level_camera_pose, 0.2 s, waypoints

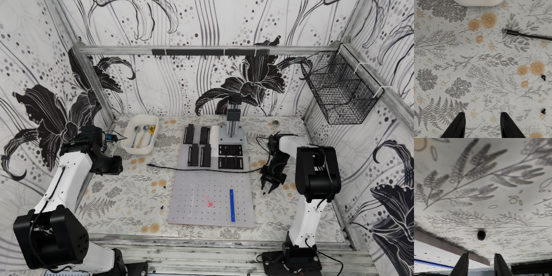R 245 829 416, -21 92 -33, 84 0 -54, 25. L -371 693 437, 1 94 34, 100 0 -5, 38. Camera 869, -1 76 65, 100 2 0
R561707354479592467584500446025 L407673359501594534600500495038

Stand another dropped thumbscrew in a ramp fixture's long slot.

R561710354479592467584500446025 L407673359502594534600500495038
